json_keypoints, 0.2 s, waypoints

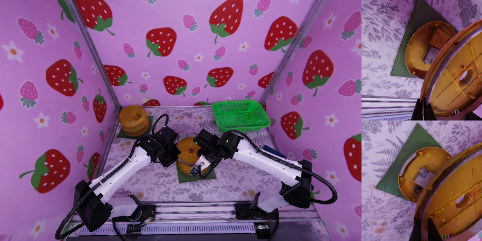R 199 -39 194, 23 19 -95, 66 69 30, 8. L 213 98 179, 22 -38 -90, 50 -75 44, 2. Camera -118 77 874, 64 -1 -77, -1 -100 0
{"right": {"points": [171.2, -61.4, 308.2, 189.5, -48.7, 189.5, 208.3, -29.2, 197.8]}, "left": {"points": [187.5, 143.3, 286.9, 218.9, 89.1, 183.9, 207.7, 105.9, 174.2]}}

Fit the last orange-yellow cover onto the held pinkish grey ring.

{"right": {"points": [152.5, -112.0, 311.7, 186.6, -73.3, 202.4, 202.4, -54.1, 218.0]}, "left": {"points": [187.6, 144.5, 285.7, 218.3, 92.3, 181.7, 208.3, 107.3, 173.1]}}
